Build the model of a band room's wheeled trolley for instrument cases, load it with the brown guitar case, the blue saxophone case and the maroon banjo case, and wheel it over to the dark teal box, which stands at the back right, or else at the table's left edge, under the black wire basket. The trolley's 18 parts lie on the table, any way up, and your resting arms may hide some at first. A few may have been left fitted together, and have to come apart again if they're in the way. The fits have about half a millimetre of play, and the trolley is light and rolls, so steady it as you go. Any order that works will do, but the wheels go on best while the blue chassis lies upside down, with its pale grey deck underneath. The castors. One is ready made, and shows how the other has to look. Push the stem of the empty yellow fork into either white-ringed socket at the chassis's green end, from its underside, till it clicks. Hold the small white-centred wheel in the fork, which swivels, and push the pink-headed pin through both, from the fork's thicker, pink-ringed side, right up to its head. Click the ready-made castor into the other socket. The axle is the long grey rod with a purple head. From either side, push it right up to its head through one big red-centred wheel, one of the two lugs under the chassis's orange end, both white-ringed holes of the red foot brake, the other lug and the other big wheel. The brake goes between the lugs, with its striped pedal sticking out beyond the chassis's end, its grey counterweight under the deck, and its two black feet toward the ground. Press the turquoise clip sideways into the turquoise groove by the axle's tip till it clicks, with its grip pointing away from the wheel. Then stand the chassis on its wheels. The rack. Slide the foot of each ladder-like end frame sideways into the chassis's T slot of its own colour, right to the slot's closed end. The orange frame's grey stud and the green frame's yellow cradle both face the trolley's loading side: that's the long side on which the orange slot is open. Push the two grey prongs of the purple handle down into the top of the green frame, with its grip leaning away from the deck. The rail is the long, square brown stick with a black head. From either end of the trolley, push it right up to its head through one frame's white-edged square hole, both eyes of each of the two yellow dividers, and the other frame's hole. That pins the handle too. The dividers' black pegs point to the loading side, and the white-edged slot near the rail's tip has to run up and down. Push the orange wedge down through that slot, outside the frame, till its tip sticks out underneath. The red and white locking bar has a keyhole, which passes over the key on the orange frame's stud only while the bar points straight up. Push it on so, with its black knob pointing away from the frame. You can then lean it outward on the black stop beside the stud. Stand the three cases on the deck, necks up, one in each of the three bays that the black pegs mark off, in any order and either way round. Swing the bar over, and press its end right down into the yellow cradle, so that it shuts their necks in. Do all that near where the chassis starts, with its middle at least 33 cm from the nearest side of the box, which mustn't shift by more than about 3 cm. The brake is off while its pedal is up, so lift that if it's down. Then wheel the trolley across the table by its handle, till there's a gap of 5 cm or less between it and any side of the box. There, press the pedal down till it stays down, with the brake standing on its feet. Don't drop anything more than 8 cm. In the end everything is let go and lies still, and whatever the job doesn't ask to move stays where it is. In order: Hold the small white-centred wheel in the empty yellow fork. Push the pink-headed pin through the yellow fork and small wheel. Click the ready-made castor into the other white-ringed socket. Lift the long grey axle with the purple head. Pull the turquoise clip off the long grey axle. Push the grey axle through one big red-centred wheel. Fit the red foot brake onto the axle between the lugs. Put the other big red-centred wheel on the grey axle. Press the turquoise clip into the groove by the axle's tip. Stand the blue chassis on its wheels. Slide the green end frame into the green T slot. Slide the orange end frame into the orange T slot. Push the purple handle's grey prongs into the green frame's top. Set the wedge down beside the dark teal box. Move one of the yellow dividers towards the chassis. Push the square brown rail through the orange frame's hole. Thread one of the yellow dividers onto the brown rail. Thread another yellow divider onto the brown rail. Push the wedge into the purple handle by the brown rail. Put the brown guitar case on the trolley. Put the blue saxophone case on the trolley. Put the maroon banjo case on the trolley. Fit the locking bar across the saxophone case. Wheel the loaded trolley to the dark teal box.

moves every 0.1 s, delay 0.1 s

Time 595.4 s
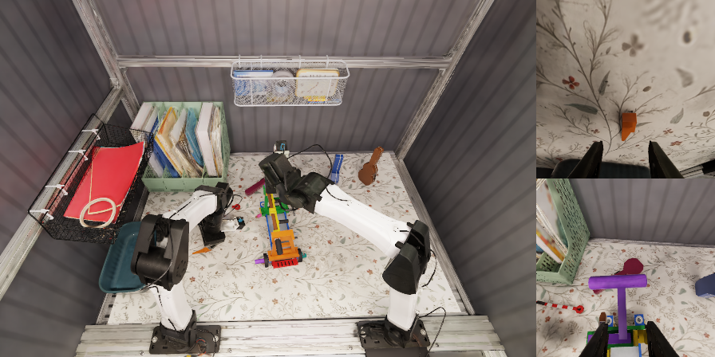C551 R505658380490557581599502511032 L444714346475596489539500408039

L497517500
L498514499
L497512497
L496512495499502500500
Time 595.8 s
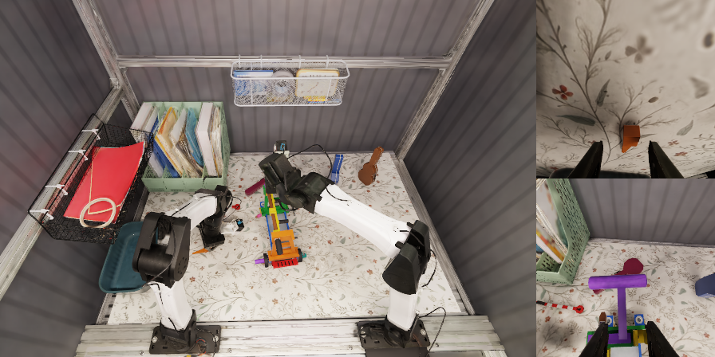C551 R505658380490557581599502511032 L443719346475596489539500408039

L496512495
L496512495498502500500
L497512495
L498510496
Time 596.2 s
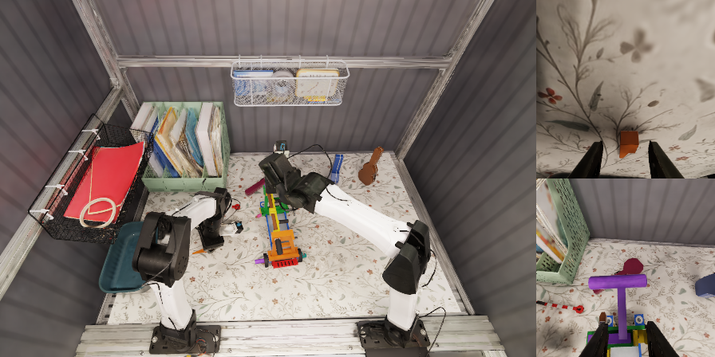C551 R505658380490557581599502511032 L442721345475596488540498408039

L498507496
L499506497
L499505497
L499504498
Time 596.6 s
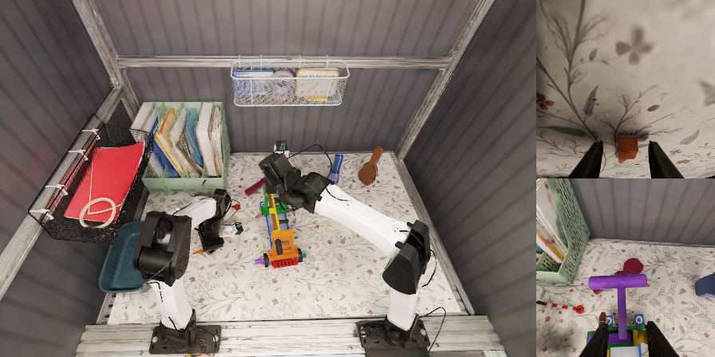C551 R505658380490557581599502511032 L442722344475596487539498408039

L499502499
hold
hold
hold
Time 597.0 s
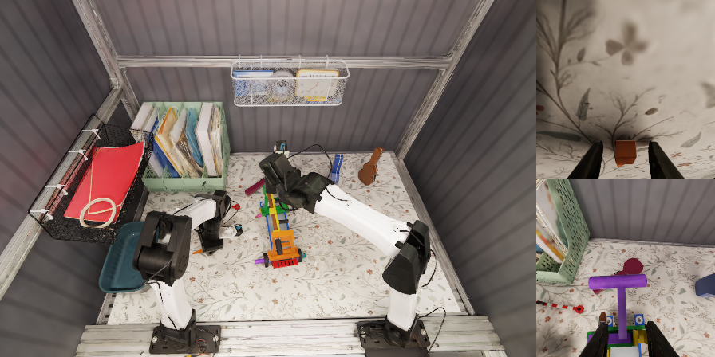C551 R505658380490557581599502511032 L442723344475596487538498407039

hold
L500499500500500500462
L500499500500500500462
L500499500500500500484
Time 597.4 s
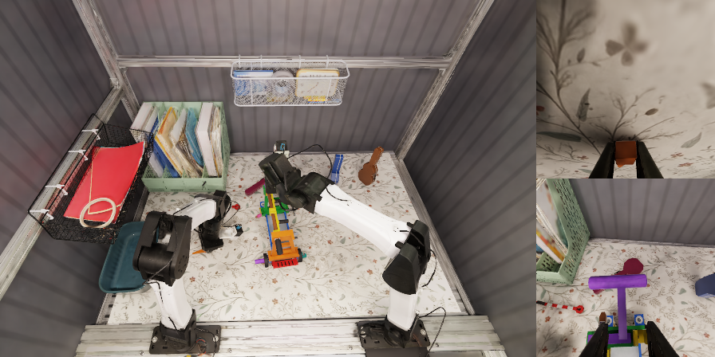C551 R505658380490557581599502511032 L442723344475596487538498407015

L500499500500500500486
L500499500500500500486
L500499500500500500486
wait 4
R505501490498497501500 L502491495498500499490
R509502480495495503500 L504482491496501497490
R518506471492493503500 L506471499497501492490
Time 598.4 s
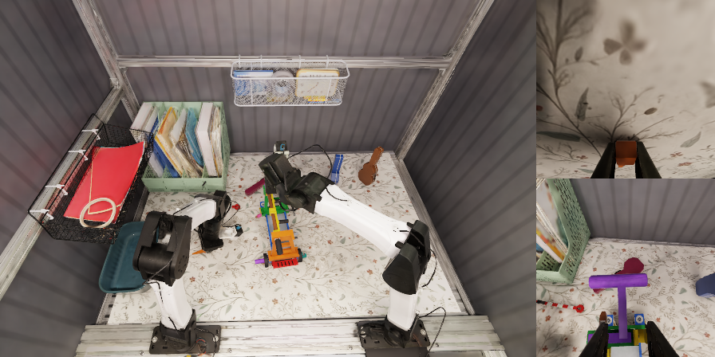C551 R505660378489559580599501513032 L441722342475596485538495407015

R524500467492493505500 L508462511501500487490
R524500471493493506500 L510457524505499482490
R521505476493494506500 L511458527507498478490
R512508485495495505500 L511470518504500482490
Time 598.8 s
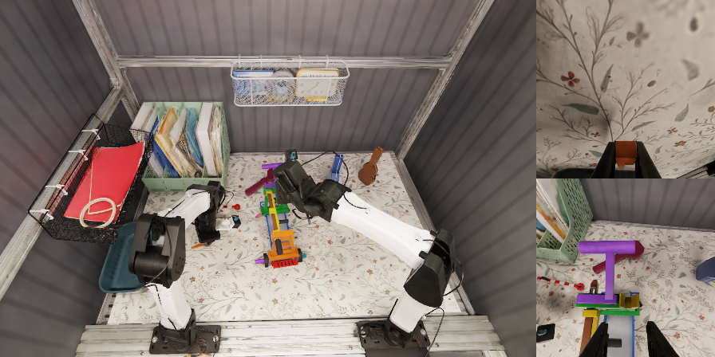C551 R512661370483565574598505518032 L442713348484598487538494408015

R507513490495495504500 L514471518505500480490
R504515493496495505500 L518469521506500478490
R504510494497496505500 L517471521506500481490
R507511496498497504500 L521470524507500480490
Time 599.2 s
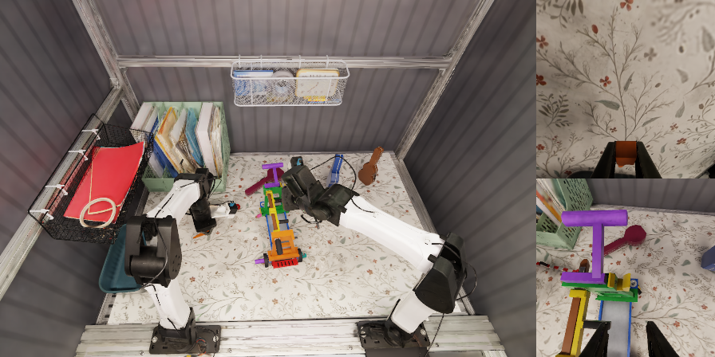C551 R515668367479570568597508521032 L443705355501600493540493408015

R508512498498498503500 L527471522506501478490
R508512499498498502500 L526476519504501480490
R505505500 L528476521504501479490
R501498499501498502500 L530475521504502478490
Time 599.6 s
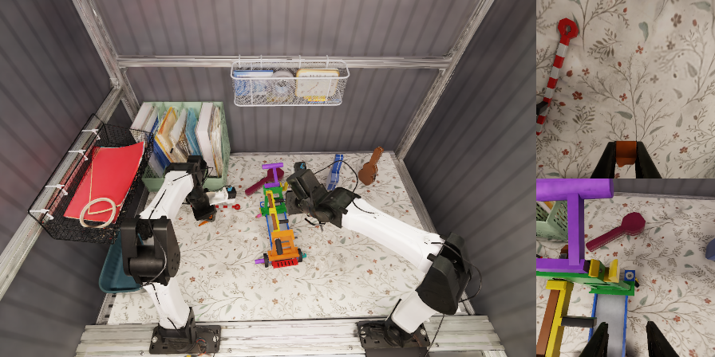C551 R517674367478573565597510521032 L448696362517599501539494408015

R500495499502498502500 L528477519504502479490
R501496499502498502500 L529472520505502478490
R501496498 L529468520506503477490
R502496498 L527471518505503479490
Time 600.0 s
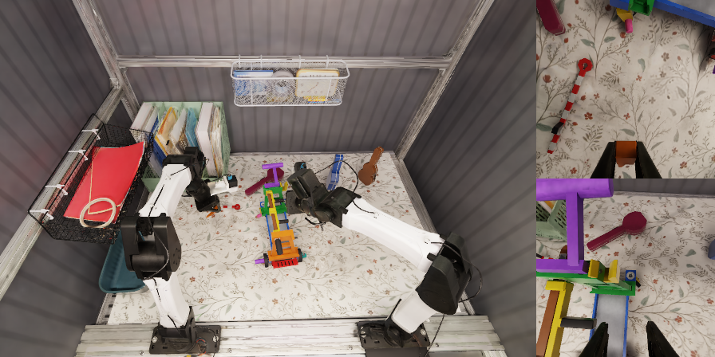C551 R517674367477573564597512522032 L454688369535593506536492407015

R501495499 L528469520507503479490
R501494500 L529467521507502478490
R500497501 L528469521508502479490
L532468522509503479490
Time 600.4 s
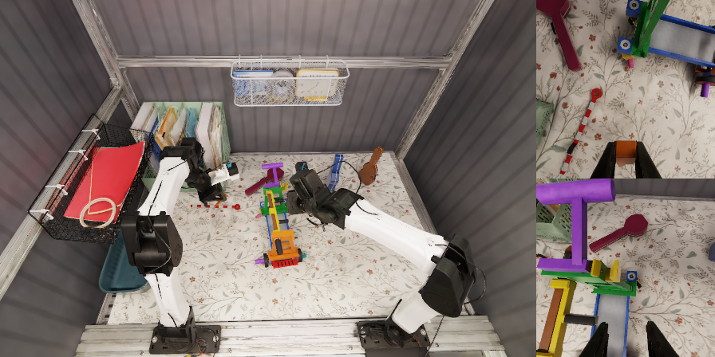C551 R517673367475571565597513523032 L460680374548587511534493406015

L536467522509503479490
R500502499 L535469523510503480490
L541469520509504480490
L547469516509505479490
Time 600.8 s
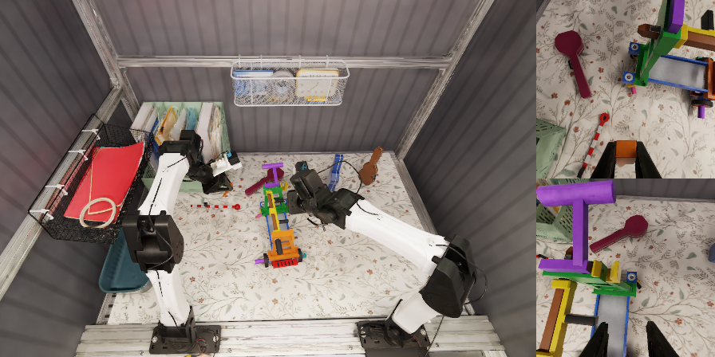C551 R517673367475571566596513523032 L467672379561577516531495405015

L543472514508505481490
L543472512508505482490
L542471510508506482490
L541470509508506482490
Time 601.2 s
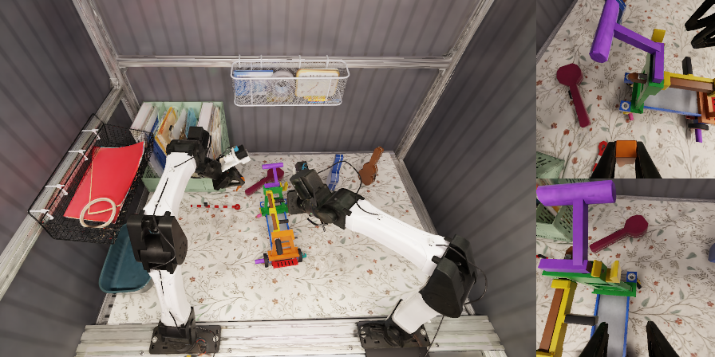C551 R517673367475571566596513523032 L477667380571568517527496404015

L540469507508507482490
L536469505507506483490
L532470505507506484490
L526474504506505487490
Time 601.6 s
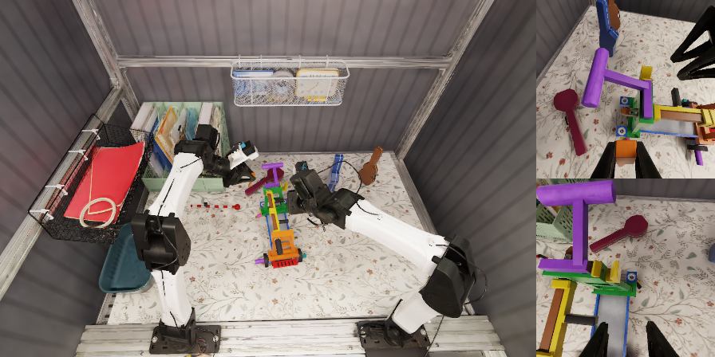C551 R517673367475571566596513523032 L486663381579559516522497402015

L524476503506505488490
L522477502506505489490
L522478502506505489490
L519480501505504490490
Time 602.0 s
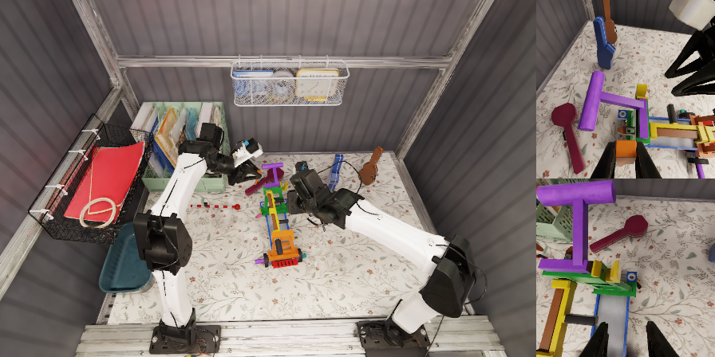C551 R517673367475571566596513523032 L490660381582554515519498402015

L517484499504504492490
L516487497504504493490
L516490495503504493490
L516492494503504493490
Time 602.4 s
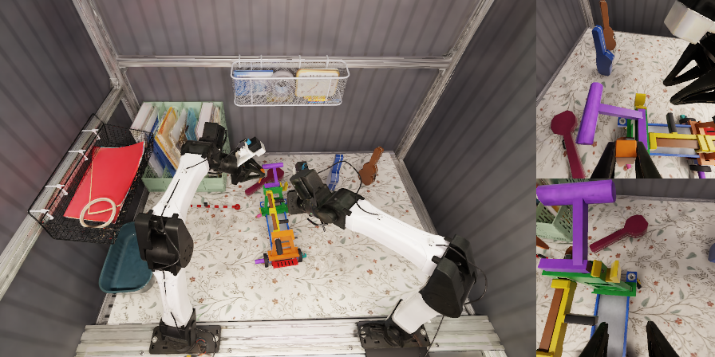C551 R518673367475571565596512523032 L493660381584553514518498402015

L514489494503504493490
L512483495505503493490
L510479496506503493490
L509479496505503494490
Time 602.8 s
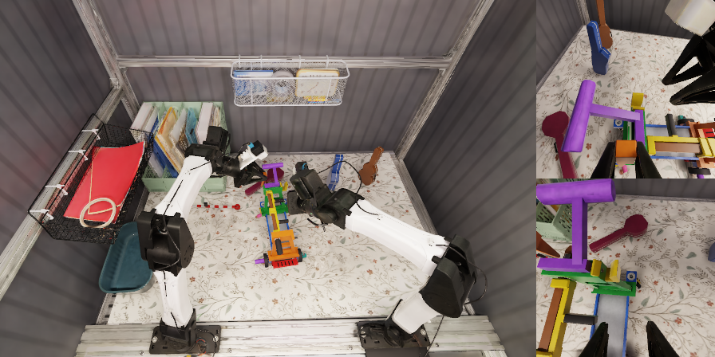C551 R518673367475571565596512523032 L494663380584553513518496402015

L509479496505503494490
L509479496505503494490
L508480497505502495490
L505485498504502496490
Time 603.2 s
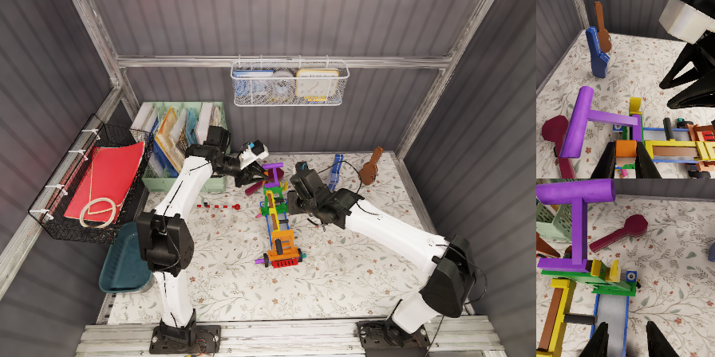C551 R518673367475571565597512523032 L496659380586549513516498401015

L502492500502501498490
hold
L499501502
L499502502
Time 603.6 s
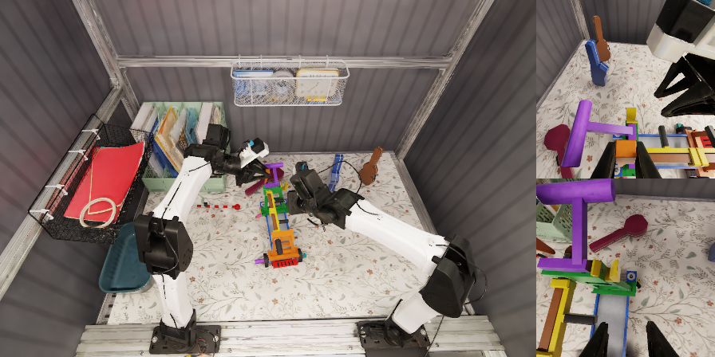C551 R518673367475571565597512523032 L497657379587547513515500401015

L499502502
L499503502
L500503502
L499505501
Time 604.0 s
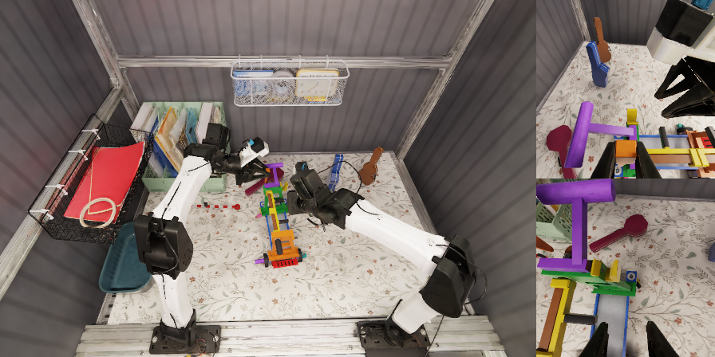C551 R518673367475571565597512523032 L497656379587547514515501401015

L499506501
L499506501
L500506500
L500506501
L500506501
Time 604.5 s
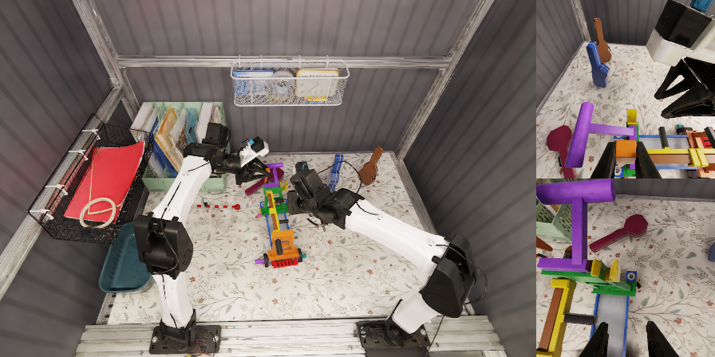C551 R518673367475571565597512523032 L497656379587547513515501401015

L500505501
L500503501
L500502500
hold
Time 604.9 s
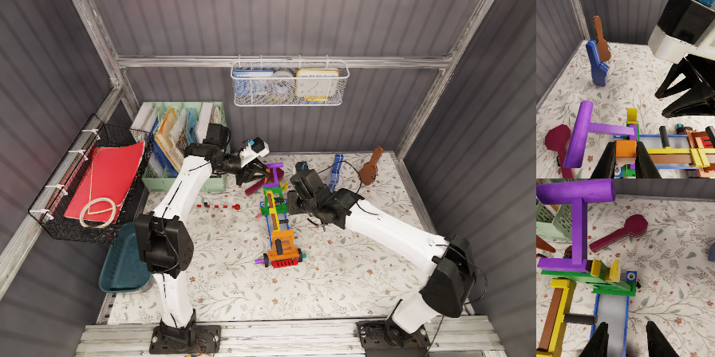C551 R518673367475571565597512523032 L497657379587547513515500401015

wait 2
L500498502502500497490
L502494504504500494490
L502493503505500491490
L503489500505501488490
L501486497505501489490
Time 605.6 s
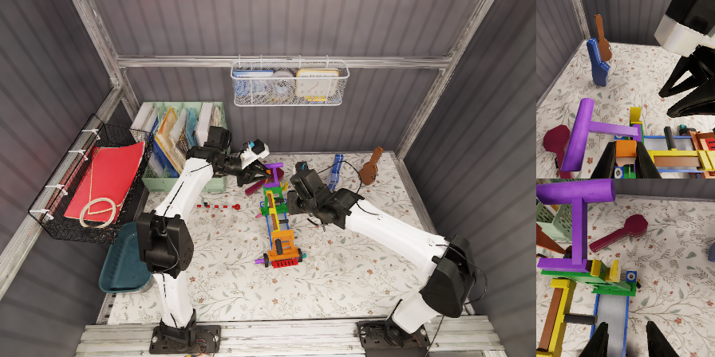C551 R518673367475571565597512523032 L497660380589545513515500401015

L498488495504500492490
L497490494502500494490
L497491494502500496490
L498493494501500497490
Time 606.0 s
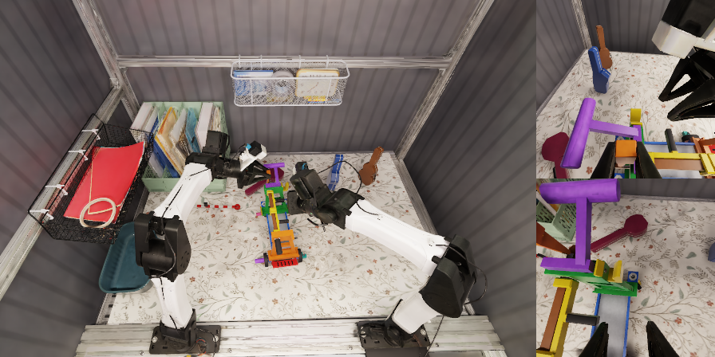C551 R518673367475571565597512523032 L497660380591538514515501401015

L498495494
L498494494
L498494494
L498495494
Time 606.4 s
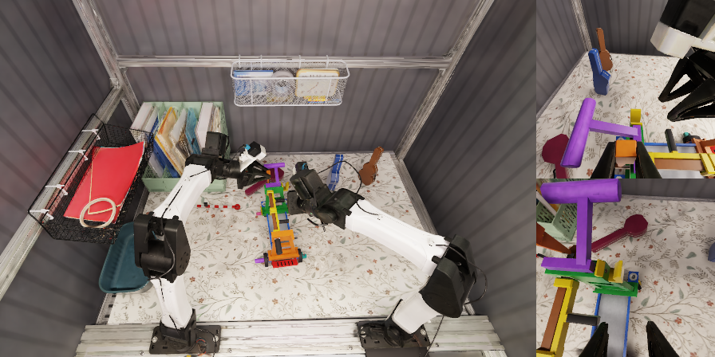C551 R518673367475571565597512523032 L497660380592537514515502401015

L498494494
L498495494
L498495495
L499495497
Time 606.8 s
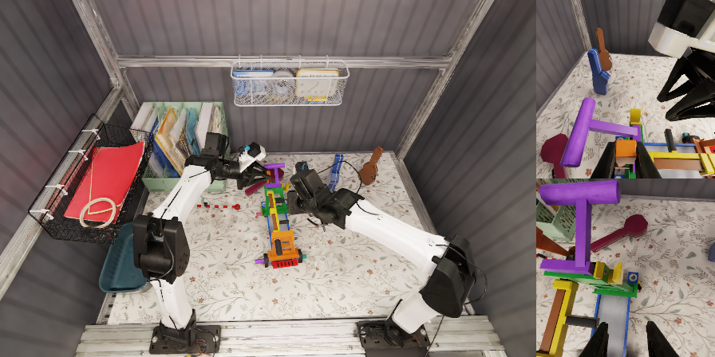C551 R518673367475571565597512523032 L497660379592537514515501401015

L499495498
L500495499
L500495499
L500495499
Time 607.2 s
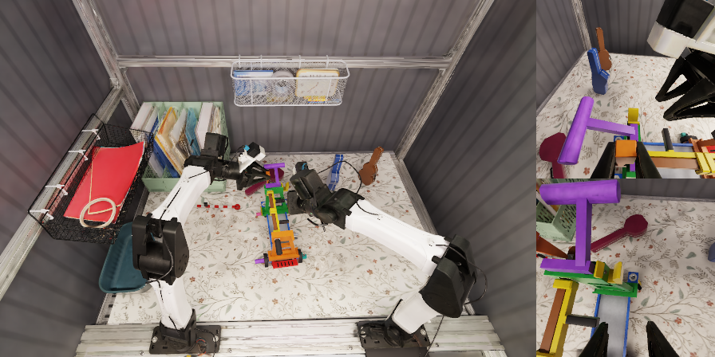C551 R518673367475571565597512523032 L497659379592537514515500401015

L500496500
L500497500
hold
hold
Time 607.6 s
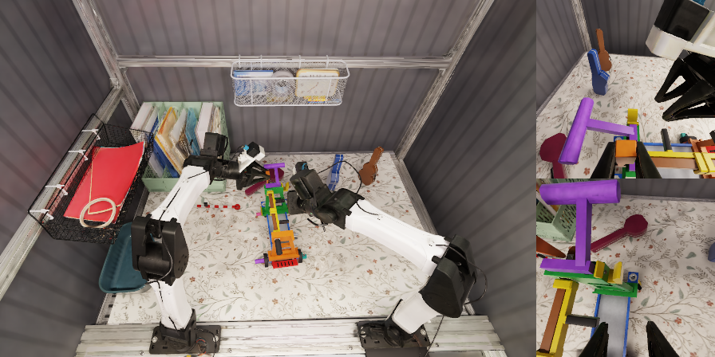C551 R518673367475571565597512523032 L497659379592537514515500401015

hold
L501500499499501500490
L501502497498502501490
L502500500
L504498504500503501490
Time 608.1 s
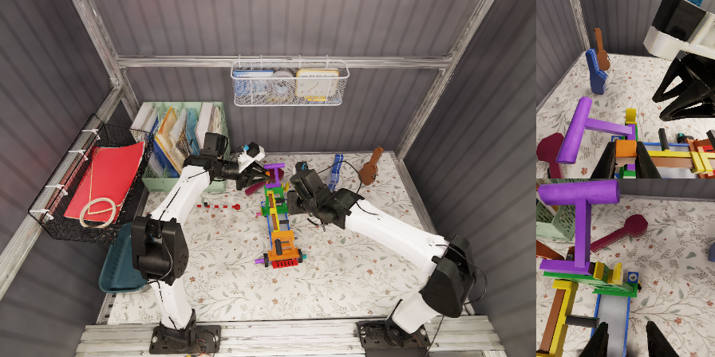C551 R518673367475572565597512523032 L497659378592537513515499401015

L504501505
L504507505
L503515504497501501490
L503516504497501501490
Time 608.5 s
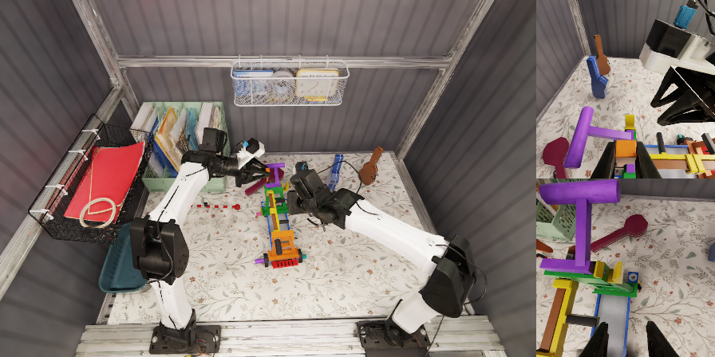C551 R518673367475572565597512523032 L497654378592536513514501401015

L503515505
L503515505
L503513504
L502508502
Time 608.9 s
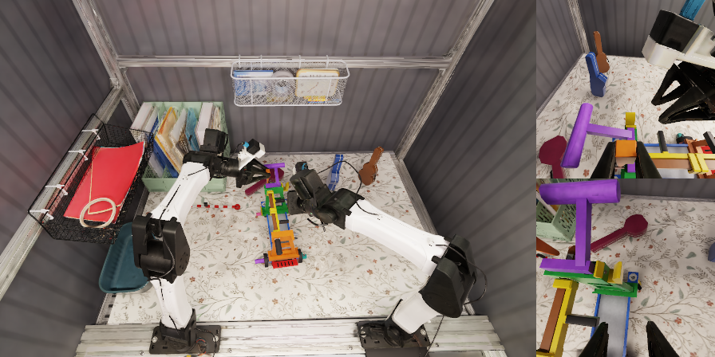C551 R518673367475572565597512523032 L497658379592537512513498401015

L501502501
hold
hold
L502499500
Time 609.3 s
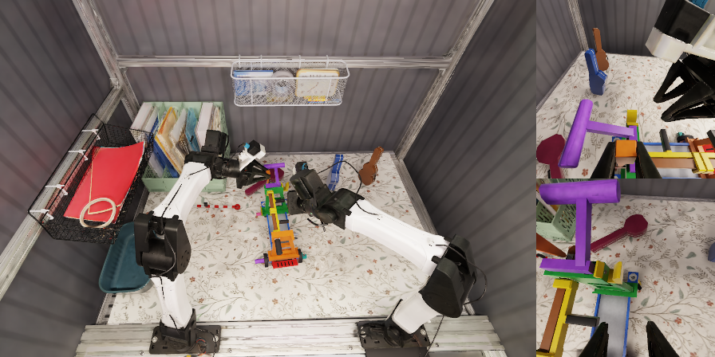C551 R518673367475572565597512523032 L497659379592537512513499401015

L503500500
L503500500
L503500500
L502500500
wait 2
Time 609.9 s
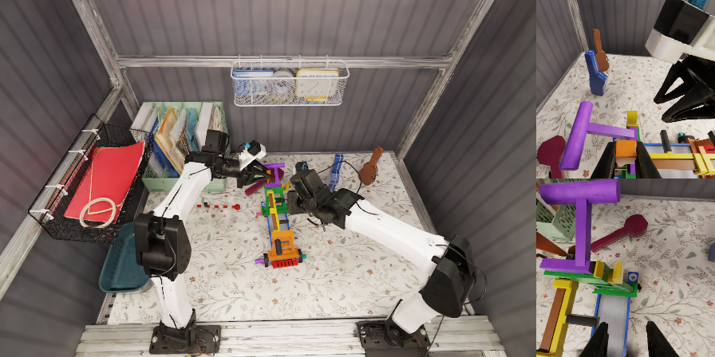C551 R518673367475572565597512523032 L497658379592537512513499401015

L501501500
L501502500
L502504500
L501506500
L501508499
L500508500
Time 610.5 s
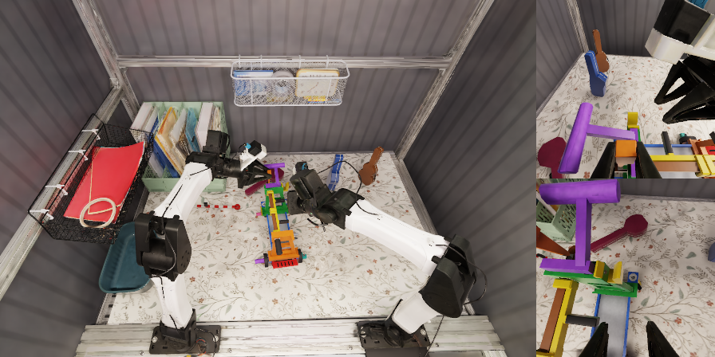C551 R518673367475572565597512523032 L498659379592537512512500401015

L500508500
L500507500
L499509499
L499510498498500501490
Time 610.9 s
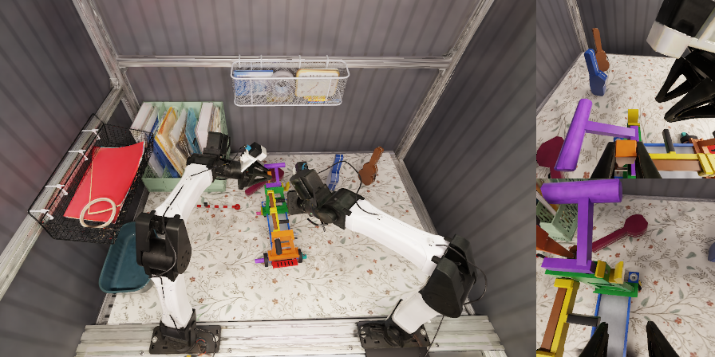C551 R518673367475572565597512523032 L498661379592537512512500401015

L499507499
L499504500
L499504500
L499504500
L499504500
L500504499
L499504500
L499504500
L499504500
L500504499
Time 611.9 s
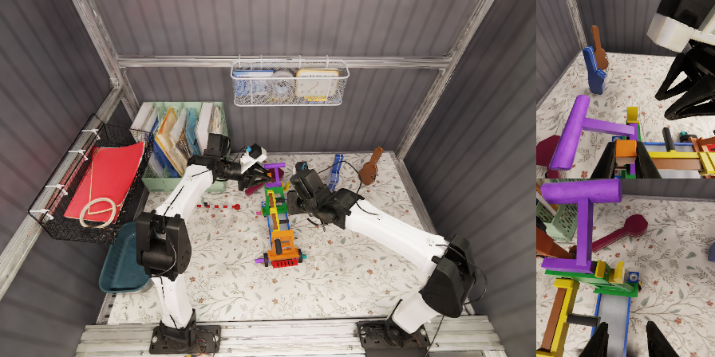C551 R518673367475572565597512523032 L498662379592537511512499401015

L499503499
L499502499
hold
hold
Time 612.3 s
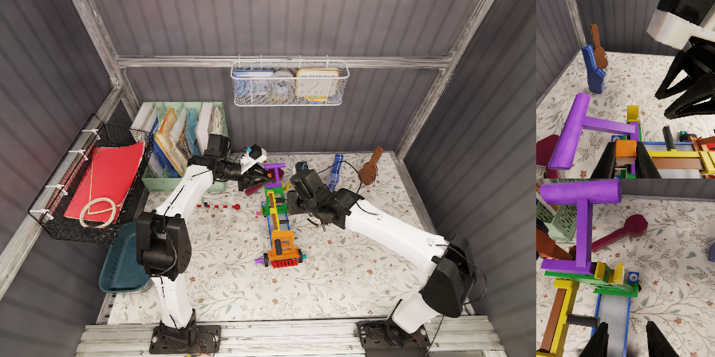C551 R518673367475572565597512523032 L498663379592537511512499401015

hold
L500502501
L500504502501500500490
L500507503
L500509504
L500507504
L501505504
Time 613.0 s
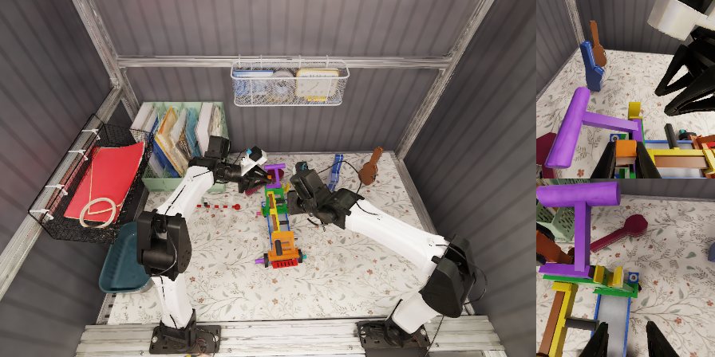C551 R518673367475572565597512523032 L498665379592538510512498401015

L501505504
L501506504
L500508503
L500506503
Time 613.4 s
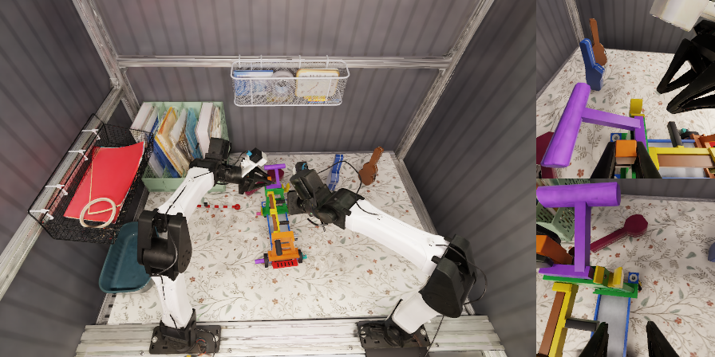C551 R518673367475572565597512523032 L498667379592538511512499401015

L500504502
L500504501
L500505501
L500504501
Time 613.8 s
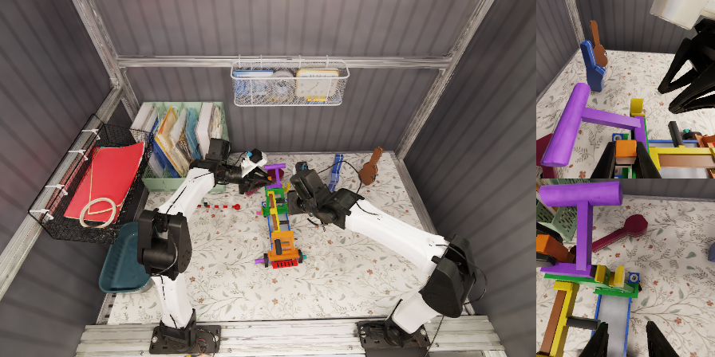C551 R518673367475572565597512523032 L498667379592537511512500401015

L500504501
L500504501
L499504501
L499504501
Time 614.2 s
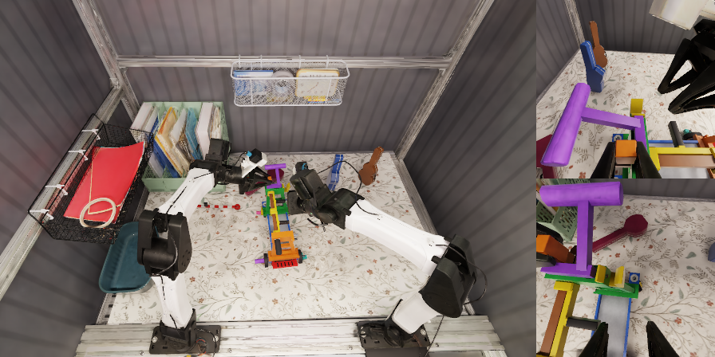C551 R518673367475572565597512523032 L498667379593536511511500401015

L499504501
L500504501
L499504501
L499504501
R509499505500503499515 L499502501
R517497509500507498515 L500499500500500500490
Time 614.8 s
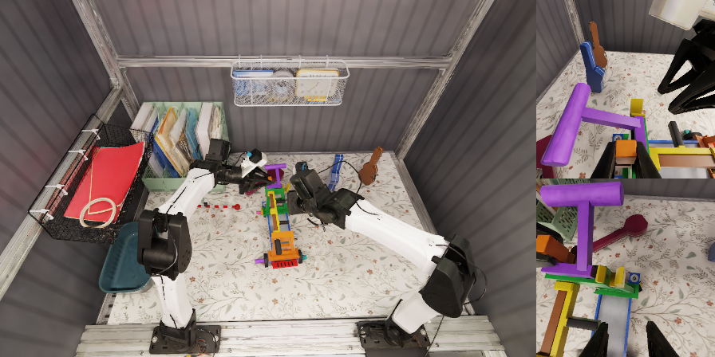C551 R518673367475572565597512523039 L498667379593536511511500401015

R528493516500512497508 L500499500500500500523
R536489521501515497500 L500499500500500500523
R531489518501513497500 L500499500500500500519
R533489517501514497500 L500499498
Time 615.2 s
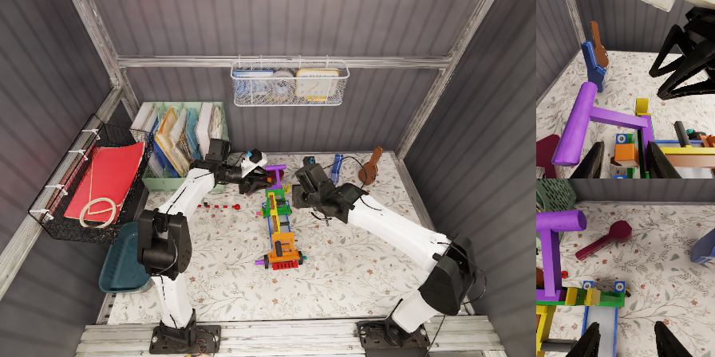C551 R526670373485571569599510511046 L498667380592536511512501401037

R535489516501515497500 L500499498
R538487518501516497500 L500499498
R542487521502518497500
R542488522503519497500
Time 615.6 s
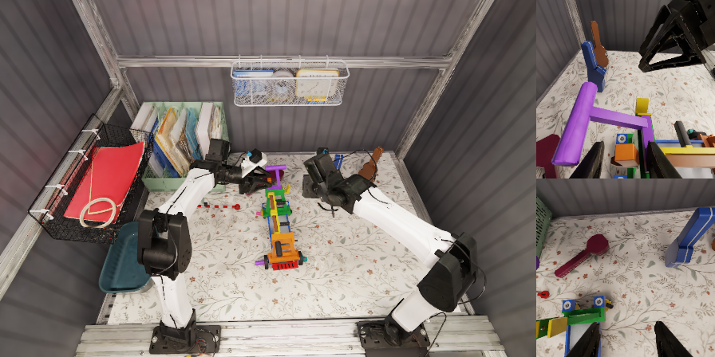C551 R535667378495570571600508499046 L498667380592536511512501401037

R541489522503519497500 L500499498
R530494515502514498500
R529495517502514498500 L497495496498501500500
R532496519502515497500 L494491493497501500500
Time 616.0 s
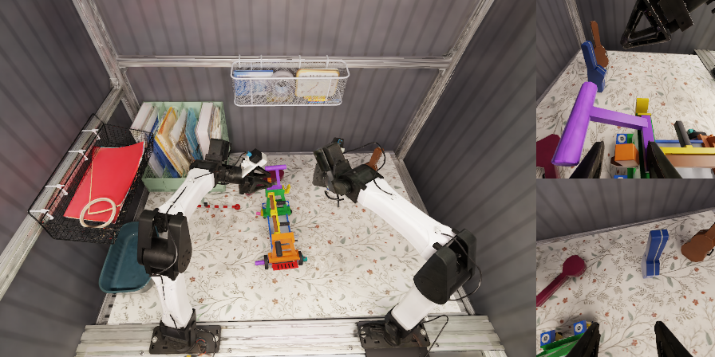C551 R547664385510568573598506481046 L498667380593536511512500401037

R536495524503517497500 L493487491496501500500
R541497526503519497500 L489477496499501500500
R542498524503519496500 L487468501503500499500
R541498523504519496500 L486459506507499498500
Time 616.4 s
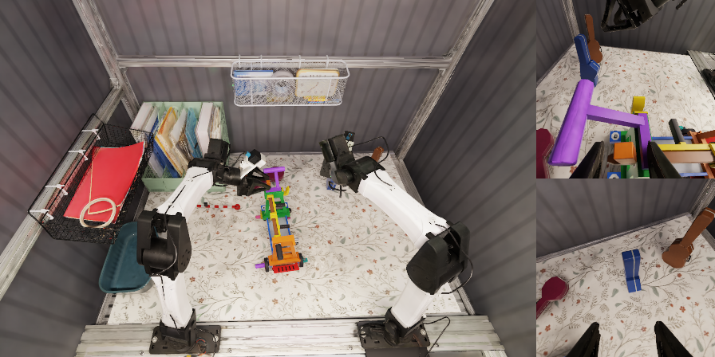C551 R558663394524565572594504465046 L496666377592539508511494401037

R543499521504519496500 L491465505507500497500
R544499520504519496500 L496473503506501497500
R544499520504519496500 L499480502506501497500
R545499519504519496500 L500481503506501497500
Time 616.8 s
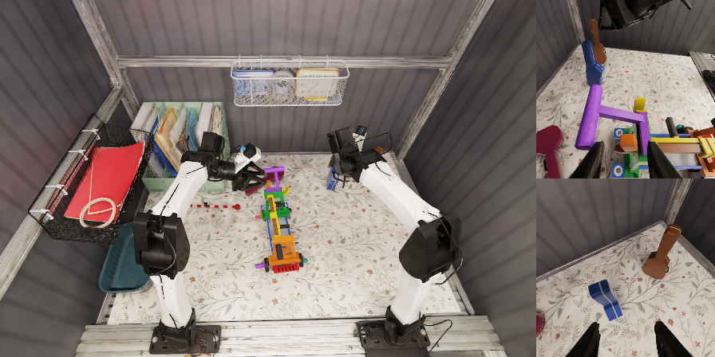C551 R571664402539561568586503449046 L493661378591540509512495401037

R545500517504519496500 L501481504507501497500
R543501514503517496500 L501481504506501497500
R544501512503517495500 L501483504506501497500
R544502511503518495500 L500487502505501497500
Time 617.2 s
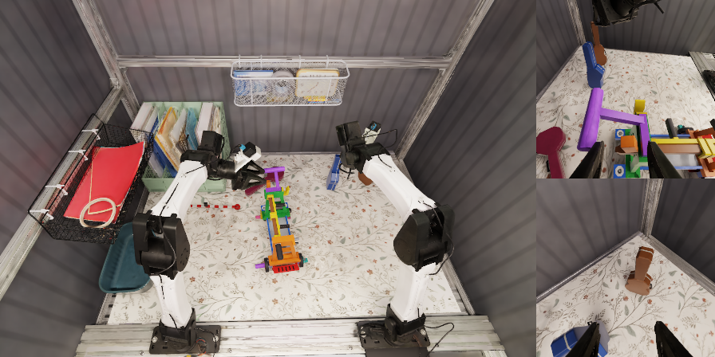C551 R582664407551558563577502436046 L493659378591539510512497401037

R532501506502513496500 L500492500503501497500
R527504506502512497500 L500494500502501498500
R523506507501512497500 L501495499
R520509512502512497500 L501496499
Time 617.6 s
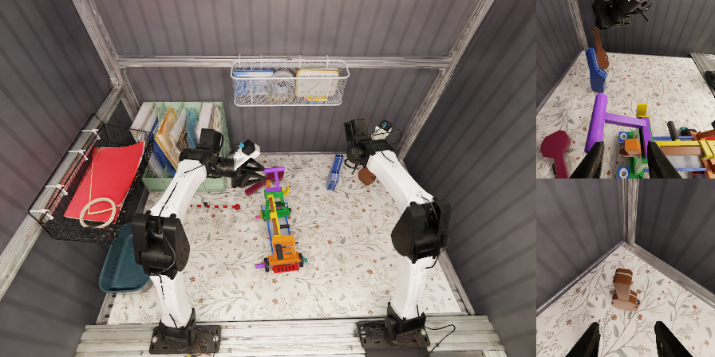C551 R593665412562554557567502426046 L493658379592537511512499401037

R515514512501511496500 L501497499
R513515507500509497500 L501497500
R510511505500507497500 L501498500
R507506504501506498500 L500498500
